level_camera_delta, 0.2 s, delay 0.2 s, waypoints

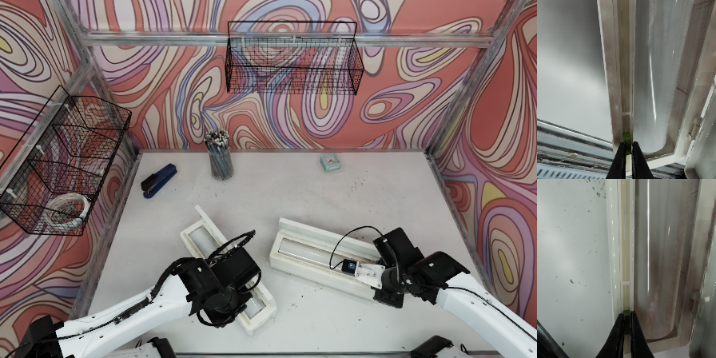R 272 786 299, -11 95 28, 32 -23 92, 7. L -79 784 244, 18 98 13, 76 -22 61, 6. Camera 880, 0 77 64, 100 0 0

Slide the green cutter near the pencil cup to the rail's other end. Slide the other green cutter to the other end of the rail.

R487499504500500500496 L500500501500499500496
